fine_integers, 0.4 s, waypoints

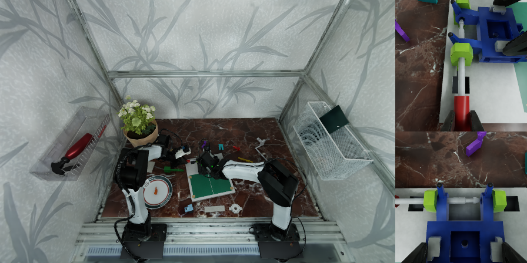R 330 3 59, 60 13 -79, 20 -98 -1, 78. L 363 133 44, 13 -72 -68, -98 -21 4, 16. Camera -125 54 902, 64 0 -77, 0 -100 -1
33019,332,5922,-28867,-2890,-9900,7786,36335,13285,4415,19433,-15372,8029,1561

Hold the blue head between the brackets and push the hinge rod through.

33019,332,5922,-28882,-2887,-9904,3658,36535,12411,4518,19487,-15488,8071,0
